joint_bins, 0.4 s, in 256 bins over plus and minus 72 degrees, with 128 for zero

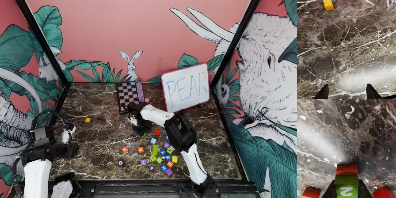R joints 43 127 97 -62 0 -2, 304 -22 31, -2 -1 -100, 70 -72 -1, 29. L joints 20 40 40 -64 14 28, 170 321 148, 47 -10 -88, -21 -98 -1, 54. Camera -136 -36 910, 63 -2 -78, -1 -100 2

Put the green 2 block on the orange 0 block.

128 129 129 127 128 129 149 128 128 128 128 128 128 148
